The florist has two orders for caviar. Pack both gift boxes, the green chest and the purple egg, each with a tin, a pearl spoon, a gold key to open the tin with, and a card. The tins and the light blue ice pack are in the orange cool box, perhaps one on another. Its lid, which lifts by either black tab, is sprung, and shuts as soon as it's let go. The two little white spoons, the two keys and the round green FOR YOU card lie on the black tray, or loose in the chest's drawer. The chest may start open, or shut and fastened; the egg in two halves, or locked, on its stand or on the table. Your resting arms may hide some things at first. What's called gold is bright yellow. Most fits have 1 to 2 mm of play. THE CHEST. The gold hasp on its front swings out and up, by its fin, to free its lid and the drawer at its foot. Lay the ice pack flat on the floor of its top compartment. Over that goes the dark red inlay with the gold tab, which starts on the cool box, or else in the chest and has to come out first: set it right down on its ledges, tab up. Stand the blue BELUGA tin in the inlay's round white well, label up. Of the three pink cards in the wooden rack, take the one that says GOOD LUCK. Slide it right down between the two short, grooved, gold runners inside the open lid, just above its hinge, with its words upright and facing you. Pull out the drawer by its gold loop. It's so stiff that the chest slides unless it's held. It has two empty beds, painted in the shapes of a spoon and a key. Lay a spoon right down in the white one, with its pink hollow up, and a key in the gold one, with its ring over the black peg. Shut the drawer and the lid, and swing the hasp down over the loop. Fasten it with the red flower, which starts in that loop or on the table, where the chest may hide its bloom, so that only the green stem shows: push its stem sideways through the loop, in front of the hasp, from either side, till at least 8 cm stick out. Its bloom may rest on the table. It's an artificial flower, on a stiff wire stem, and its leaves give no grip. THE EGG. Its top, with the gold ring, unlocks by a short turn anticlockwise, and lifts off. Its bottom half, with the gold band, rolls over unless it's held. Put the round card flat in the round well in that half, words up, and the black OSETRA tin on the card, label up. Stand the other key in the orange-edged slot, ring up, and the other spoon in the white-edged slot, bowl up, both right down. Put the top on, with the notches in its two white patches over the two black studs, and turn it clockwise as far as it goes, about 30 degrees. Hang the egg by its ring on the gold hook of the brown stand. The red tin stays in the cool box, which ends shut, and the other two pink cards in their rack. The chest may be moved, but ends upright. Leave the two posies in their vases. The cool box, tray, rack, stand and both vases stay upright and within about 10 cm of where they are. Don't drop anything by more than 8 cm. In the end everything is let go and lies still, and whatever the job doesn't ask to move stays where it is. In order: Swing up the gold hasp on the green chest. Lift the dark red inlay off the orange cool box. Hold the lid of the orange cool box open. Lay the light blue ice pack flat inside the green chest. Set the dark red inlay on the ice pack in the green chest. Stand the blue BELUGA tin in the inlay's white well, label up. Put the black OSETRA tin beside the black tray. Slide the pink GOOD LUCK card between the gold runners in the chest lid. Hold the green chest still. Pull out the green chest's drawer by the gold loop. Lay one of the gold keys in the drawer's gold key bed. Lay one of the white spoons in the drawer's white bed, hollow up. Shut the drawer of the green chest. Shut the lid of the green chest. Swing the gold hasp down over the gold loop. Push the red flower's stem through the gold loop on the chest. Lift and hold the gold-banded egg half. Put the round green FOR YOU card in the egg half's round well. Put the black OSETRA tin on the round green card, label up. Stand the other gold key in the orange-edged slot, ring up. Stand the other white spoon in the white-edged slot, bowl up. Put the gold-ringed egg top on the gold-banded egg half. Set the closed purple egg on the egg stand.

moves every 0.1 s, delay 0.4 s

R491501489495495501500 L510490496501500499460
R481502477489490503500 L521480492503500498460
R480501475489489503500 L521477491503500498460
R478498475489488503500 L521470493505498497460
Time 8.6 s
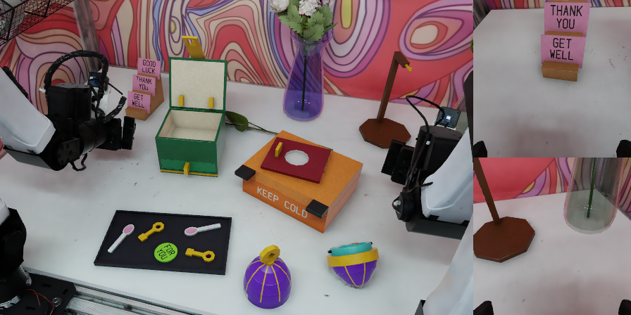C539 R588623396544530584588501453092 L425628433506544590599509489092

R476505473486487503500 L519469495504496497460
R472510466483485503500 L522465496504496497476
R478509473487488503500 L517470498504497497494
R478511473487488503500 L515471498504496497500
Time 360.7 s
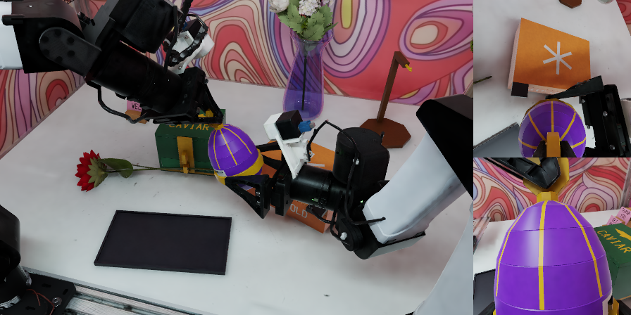C539 R497607373411505545545502589080 L488589377564569534573459445008

R498501498 L503501495509523498493
R498501498 L502502496509522499493
R498502498 L502503495506516500493
R498503498 L501504495504511500493
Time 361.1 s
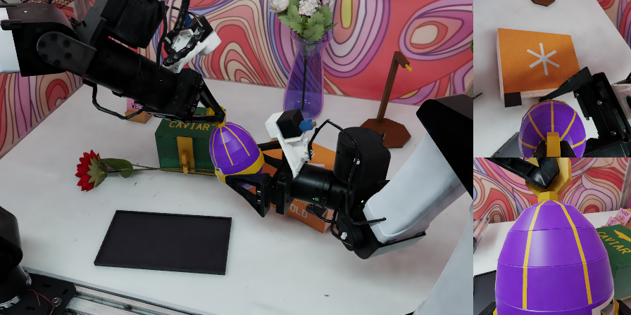C539 R497606373411505545546502589080 L489588377573564525557463427008

R497503496500497498490 L500505495502507501493
R497503495499496498490 L499505495502506502493
R497503495499496499490 L499505495502505502493
R497504495499496499490 L499505494502505502493
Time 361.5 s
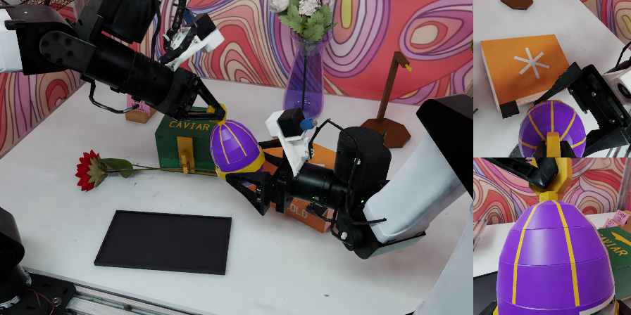C539 R498606374412504547547501588080 L490587378577561518546467418008

R497504494499496499490 L499505494501505502493
R497503494499496499490 L499505494501505502493
R497503495499496499490 L498501494500502502493
R497504494499497499490 L496496493498498503493
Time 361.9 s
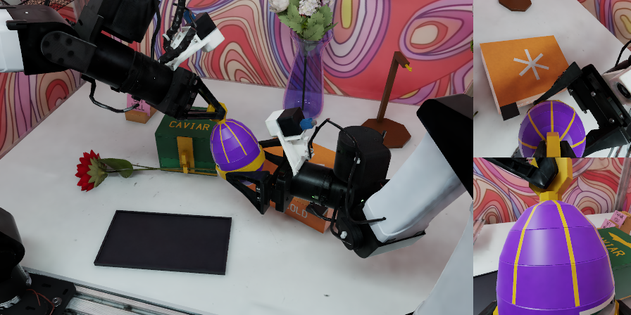C539 R498605374412504547547500588080 L490587378578560518545467417008

R498503494499497499490 L496496493498498503493
R498503495 L496496493498499503493
R499503496 L497496494
R499503497 L497496495
R499502498 L498496495
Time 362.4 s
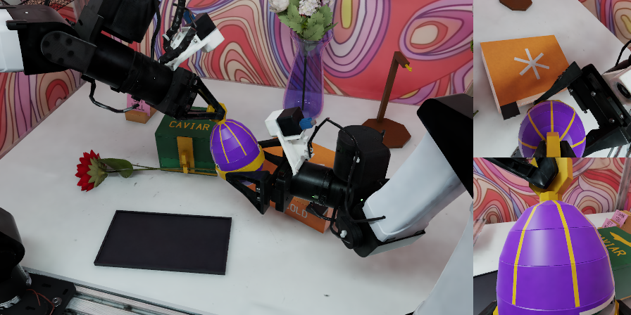C539 R497606373411504546546501589080 L489587378577561518547466418008

R499502498 L498495496
R500502499 L498496497
R500504499 L498497497
R500504500 L499498498
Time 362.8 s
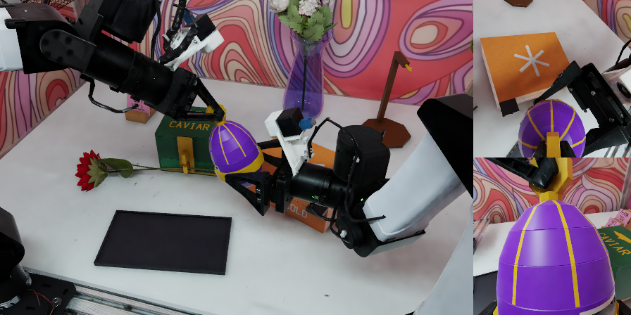C539 R497606373411505545545502589080 L489587378576562518547466419008

R501504500 L499498499
R501504500 L499498499
R501504500 L500497500
R501503500 L500497500
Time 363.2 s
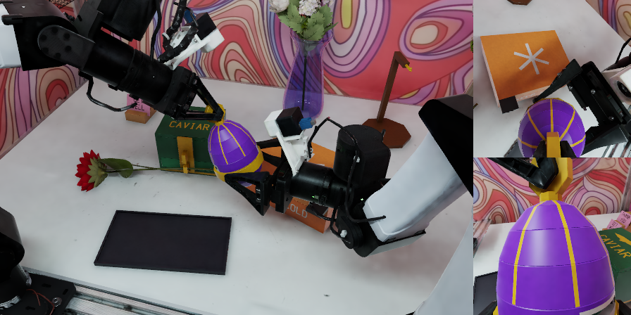C539 R497605373410504544544501590080 L489587377575564518548466419008

R501503501 L500497500
R501503501 L501497500
R501503501 L501497501
R501503501 L501497501
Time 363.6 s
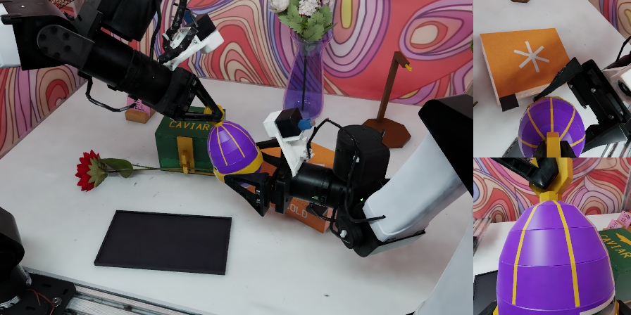C539 R497605373410504544544500590080 L489587377575564518548467419008

R501503501 L501497501
R501503501 L501497501
R501503501 L501497501
R501503501 L501497501
R501503500 L501497501
R501502501 L501497501
R501503500 L501497501
R501502500 L501497501
R500501500499500500490 L500499500
R498500499500499500490 L500500499500500501493
R499500499500499500514
R499500499500499500512 L500500500
R499500499500499500511
R505507509493506500500 L501498506502497500493
R509513516488510500500 L501496510503495499493
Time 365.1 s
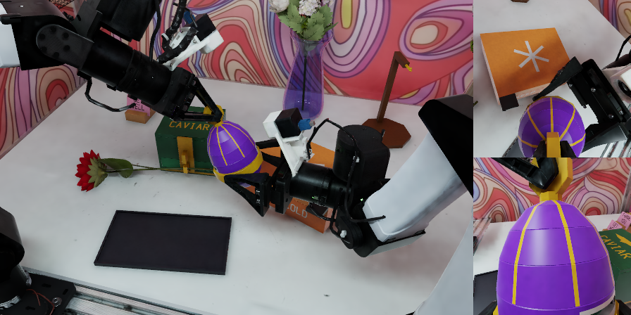C539 R497605372410504544544499590080 L488587377575564517548467419008

R510515517487511499500 L500496511503494499493
R509515518487516494500 L500496511501491500493
R509516519486520489500 L500496510499488500493
R508514518487523485500 L500496509498485500493
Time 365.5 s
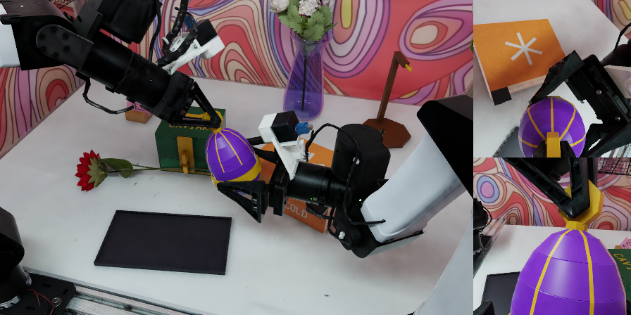C539 R494602368406500535535490593091 L488588374575565513545465418008

R508514518488524483500 L499497509497484500493
R509518519488525481500 L498498509496483501493
R511521518487525479500 L497498510496482501493
R512520517488524480500 L497497509496483501493
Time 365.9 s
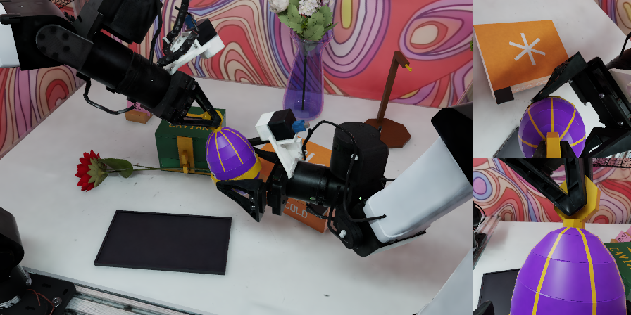C539 R494601369409506542541490591091 L488588374573566516549465420008

R513518515490522482500 L498498509496485500493
R514517514491520484500 L498499509497487500493
R515517513492517488500 L498500509498489500493
R516515512493515491500 L498499509500491500493
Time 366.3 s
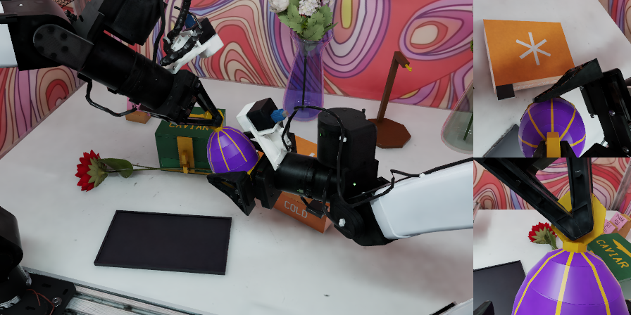C539 R491600370417518552551486585091 L488588374571567521558462428008

R516513511494513494500 L498498509501493500493
R515511510494512495500 L498498508501494500493
R513508510495511496500 L499498507501495500493
R513508509495510497500 L499498506501496500493
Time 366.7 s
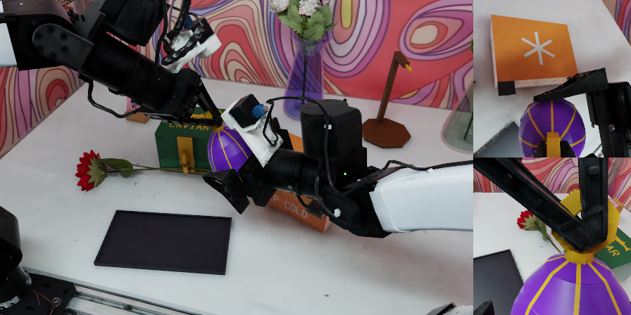C539 R491601371423527558555482581091 L488588374569568524563460433008

R511507508495509497500 L500497504
R509506506496507498500 L500498502
R507504505497506499500
R504502504498504500500
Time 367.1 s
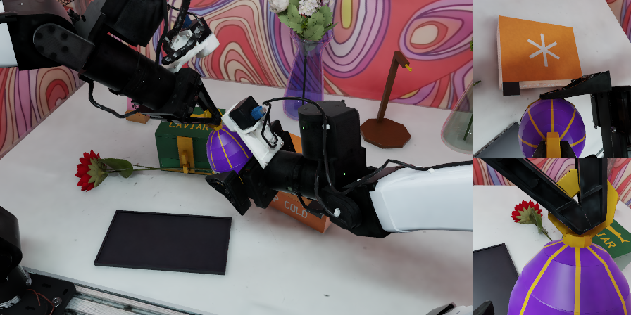C539 R493603372427531561558482579091 L488588376567569527566461435008

R502499503
R501497502 L501500498
R500496501 L501500498
R499496501
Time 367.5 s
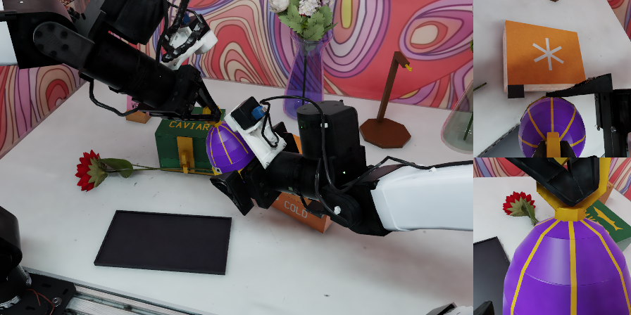C539 R494604372430535563562484577091 L487587377567569529567462436008

R499497501
R499497501
hold
hold
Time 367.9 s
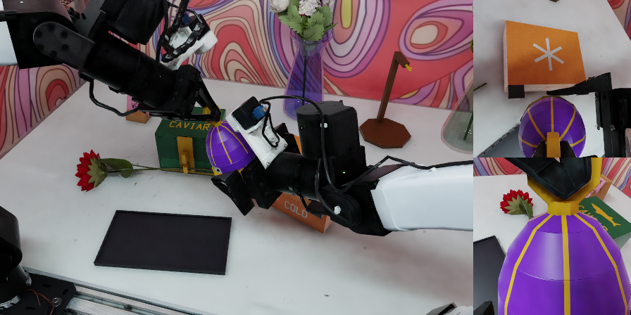C539 R495604373431535563562484577091 L487587377567569529567462436008

R500499500501499500460
R500499500501499500460
R499499499501499500460
R498499499501499500460
R499499499501499500460
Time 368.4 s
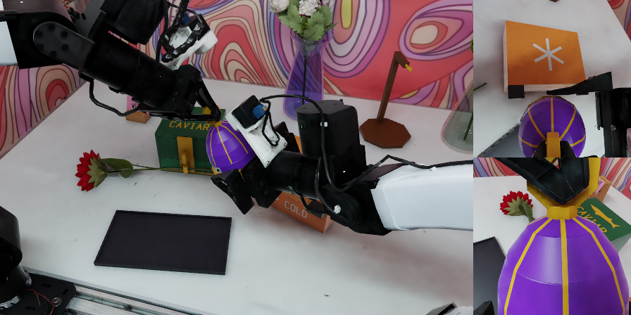C539 R495604373432535564563484576080 L487588376567569528567461436008

hold
hold
hold
hold
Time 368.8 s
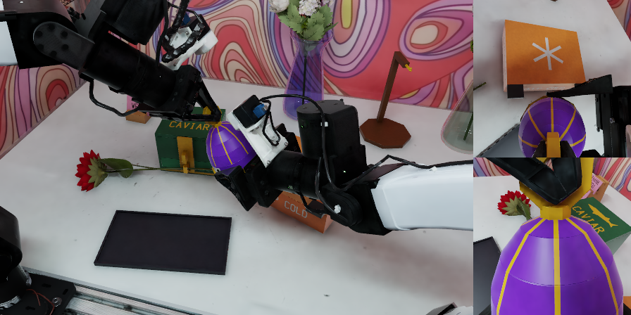C539 R495604373432535564563484576080 L487587376567568528566461436008

L500500500500500500515
L500501500499500500515
L493496498500500501512
L482496495499499504500
L475493492498499505500
L472489490499499504500
R500499501 L477495491498500505500
R500499501500501501490 L483503494498500505500
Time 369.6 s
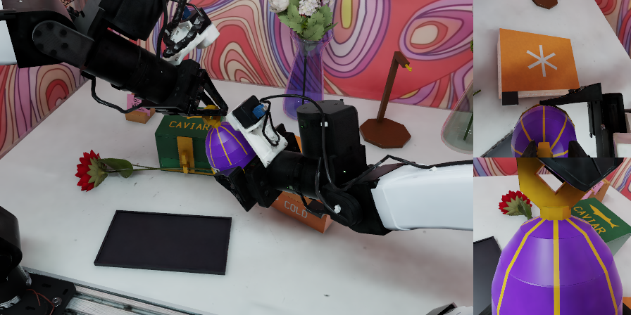C539 R495604373431534563562484577080 L488584376570565529565460435021

R513499510502504502490 L488511497497500507500
R525499519503507504490 L488519498496499509500
R525498519504507504490 L488519499497499509500
R528496521505507505490 L488519499497499509500
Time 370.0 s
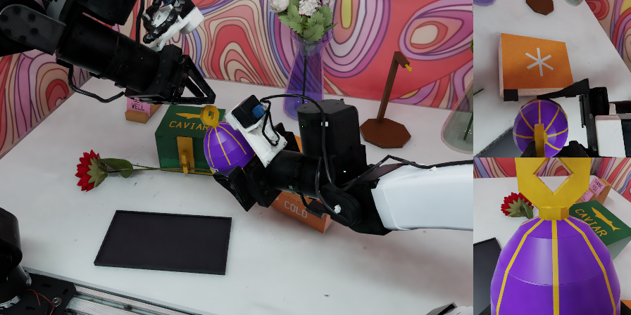C539 R494604373430534563562483577080 L485577374573562530562458434021

R527495521506506506490 L489517499497499508500
R530496523506506506490 L492514500498499507500
R523496518505505505490 L495511500499499505500
R522494518505504505490 L497507500499499503500
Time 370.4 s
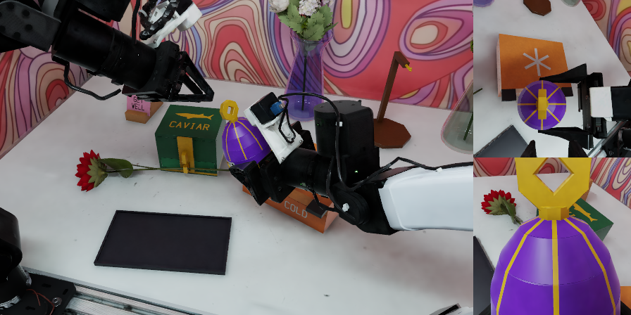C539 R504604379436531571569483570080 L483578374571564529564459435021

R524493519506505506490 L499505501
R531494523506506506490 L500503501
R525495518504505505490 L500502501
R524495517505505506490
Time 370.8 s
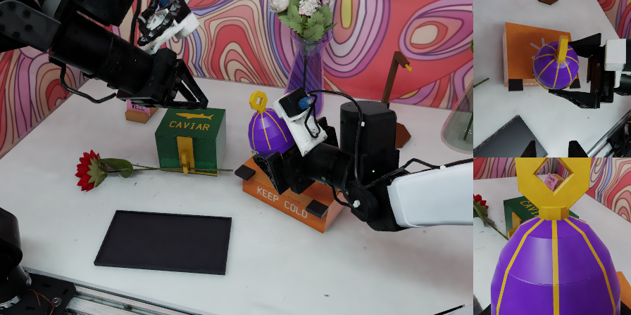C539 R513604385441526577576484563080 L482581373568568528565460436021

R525493518505505506490
R531494522506506506490
R526494518505505505490
R525491519506505505490
